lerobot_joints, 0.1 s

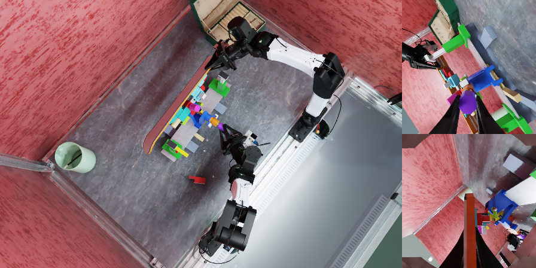R joints 5 100 81 -25 -53 92, 433 -136 227, 38 82 -43, -71 -5 -71, 8. L joints -69 92 32 40 -46 104, 248 -10 132, 91 -35 -23, -1 53 -85, 24. Camera 149 255 1323, 13 -16 -98, -77 -64 0
{"right_j1.pos": 4.7, "right_j2.pos": 100.1, "right_j3.pos": 80.9, "right_j4.pos": -24.7, "right_j5.pos": -52.8, "right_j6.pos": 91.6, "right_grip.pos": 9, "left_j1.pos": -68.8, "left_j2.pos": 91.8, "left_j3.pos": 31.5, "left_j4.pos": 40.4, "left_j5.pos": -46.5, "left_j6.pos": 103.8, "left_grip.pos": 26}

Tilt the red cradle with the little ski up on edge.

{"right_j1.pos": 4.9, "right_j2.pos": 98.2, "right_j3.pos": 79.7, "right_j4.pos": -25.1, "right_j5.pos": -51.7, "right_j6.pos": 91.5, "right_grip.pos": 0, "left_j1.pos": -70.6, "left_j2.pos": 91.1, "left_j3.pos": 30.3, "left_j4.pos": 41.0, "left_j5.pos": -45.1, "left_j6.pos": 103.2, "left_grip.pos": 0}
